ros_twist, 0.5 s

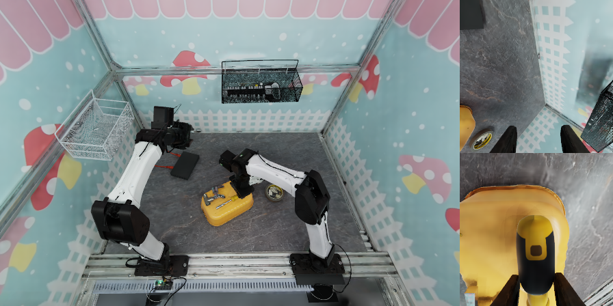R 262 -10 109, -2 0 -100, -88 -48 2, 31. L 438 200 302, 68 -35 -65, 64 -14 75, 42. Camera -124 44 880, 62 -1 -78, -1 -100 0

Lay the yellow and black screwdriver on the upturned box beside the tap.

right_twist: {linear: {x: 0.000, y: -0.003, z: 0.000}, angular: {x: -0.01, y: 0.00, z: -0.01}}
right_gripper: {position: 0.025}
left_twist: {linear: {x: 0.000, y: 0.000, z: 0.000}, angular: {x: 0.00, y: 0.00, z: 0.00}}
left_gripper: {position: 0.043}
